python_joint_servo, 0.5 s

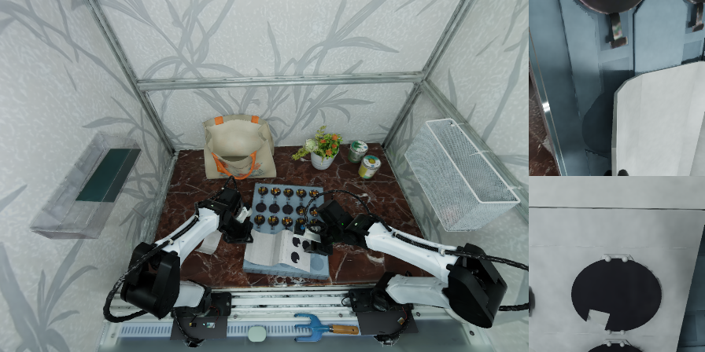R joints 40 72 41 -31 -19 -35, 176 -75 85, 9 53 -84, 99 -16 0, 49. L joints -22 81 50 -52 28 -14, 195 136 87, -9 -48 -87, -16 -86 49, 1. Camera -106 65 881, 60 1 -80, -2 -100 -3
right.servo_j([0.707, 1.265, 0.708, -0.544, -0.338, -0.617])
right.gripper.move(0.049)
left.servo_j([-0.378, 1.413, 0.873, -0.900, 0.486, -0.243])
left.gripper.move(0.001)

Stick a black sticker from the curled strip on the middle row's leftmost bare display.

right.servo_j([0.717, 1.285, 0.692, -0.531, -0.316, -0.591])
right.gripper.move(0.050)
left.gripper.move(0.000)
